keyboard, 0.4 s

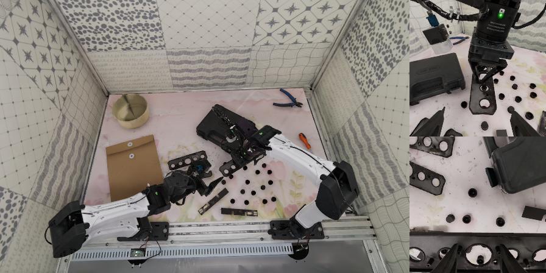R 124 846 389, -19 97 14, 82 8 56, 46. L 15 794 318, 77 28 56, 58 4 -81, 75. Camera 977, -2 86 51, 100 2 0

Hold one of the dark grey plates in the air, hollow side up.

R> x4 L> a1 f84 s2 i1 e1 j1
